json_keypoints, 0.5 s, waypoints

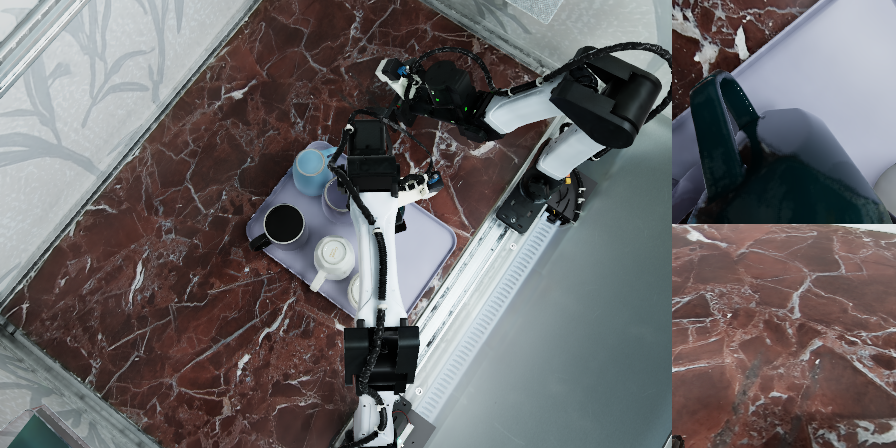R 379 -277 66, 88 7 -47, 13 -99 9, 94. L 228 -53 125, -16 -15 -98, -79 61 3, 77. Camera 167 168 1040, 12 -16 -98, -81 -58 -1
{"right": {"points": [273.9, -285.7, 122.5, 372.0, -221.2, 60.6, 386.5, -333.6, 70.8]}, "left": {"points": [246.7, -34.9, 242.2, 189.5, -23.3, 126.7, 266.4, -83.0, 123.6]}}

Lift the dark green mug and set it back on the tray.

{"right": {"points": [273.9, -285.7, 122.6, 372.1, -221.1, 60.8, 386.5, -333.5, 70.9]}, "left": {"points": [247.0, -3.2, 314.0, 205.7, 0.1, 194.8, 267.7, -47.7, 197.7]}}
